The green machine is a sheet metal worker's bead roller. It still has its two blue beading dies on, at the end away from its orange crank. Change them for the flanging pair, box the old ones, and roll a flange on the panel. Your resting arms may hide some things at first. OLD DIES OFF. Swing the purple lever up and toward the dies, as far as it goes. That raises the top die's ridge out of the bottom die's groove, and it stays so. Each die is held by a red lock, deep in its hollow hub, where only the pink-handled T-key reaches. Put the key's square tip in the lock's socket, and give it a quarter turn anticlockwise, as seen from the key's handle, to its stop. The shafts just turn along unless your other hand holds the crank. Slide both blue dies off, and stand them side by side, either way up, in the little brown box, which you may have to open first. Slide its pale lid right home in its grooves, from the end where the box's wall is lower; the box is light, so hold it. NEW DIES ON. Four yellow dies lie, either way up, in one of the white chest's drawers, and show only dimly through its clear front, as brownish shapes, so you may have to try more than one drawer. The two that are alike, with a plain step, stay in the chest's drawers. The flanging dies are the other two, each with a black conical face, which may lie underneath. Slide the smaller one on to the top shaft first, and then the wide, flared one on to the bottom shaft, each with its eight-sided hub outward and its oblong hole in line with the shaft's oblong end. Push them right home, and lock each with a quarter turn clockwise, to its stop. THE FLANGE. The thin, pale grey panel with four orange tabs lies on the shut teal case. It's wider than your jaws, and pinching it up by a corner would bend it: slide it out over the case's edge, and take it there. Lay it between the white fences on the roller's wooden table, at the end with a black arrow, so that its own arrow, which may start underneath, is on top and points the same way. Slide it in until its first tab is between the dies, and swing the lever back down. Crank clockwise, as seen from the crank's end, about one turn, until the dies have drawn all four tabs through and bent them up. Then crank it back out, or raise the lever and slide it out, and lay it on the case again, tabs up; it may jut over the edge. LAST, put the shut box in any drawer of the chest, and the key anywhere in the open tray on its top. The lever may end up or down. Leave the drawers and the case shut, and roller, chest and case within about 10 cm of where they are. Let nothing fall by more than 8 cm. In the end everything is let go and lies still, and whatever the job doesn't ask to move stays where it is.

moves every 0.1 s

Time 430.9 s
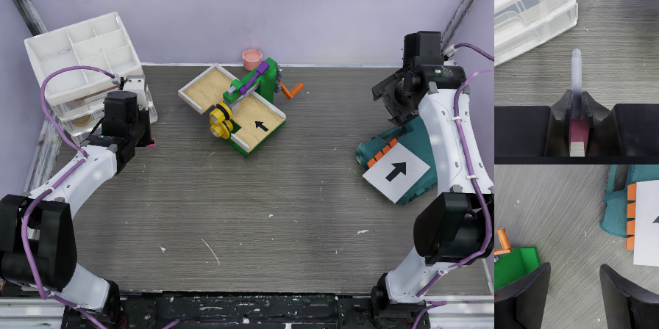C560 R580688393520582554556536425050 L434711394498561579600502501009

L463436477501499504492
L464435473501499503492
L465435471501498503492
L466436485500496502492
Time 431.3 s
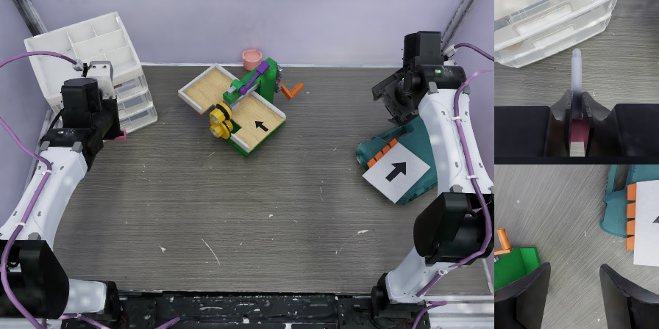C560 R580688393520582554556536425050 L421693388492559581600505506009

L467438498499493501492
L473450514498492500492
L478465522496491499492
L481481524494491498492
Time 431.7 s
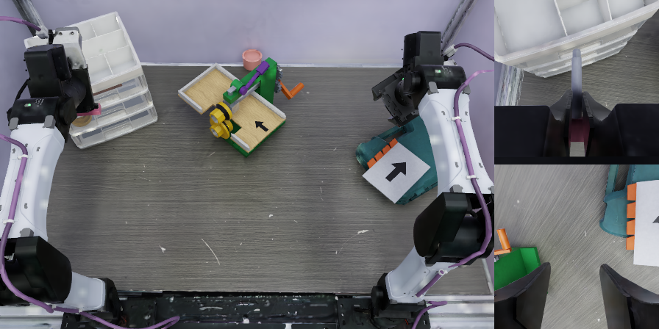C560 R580688393520582554556536425050 L412676394486557581599505513010

L480485525494489497492
L477482525497487496492
L475479526499486497492
L473481526499485497492
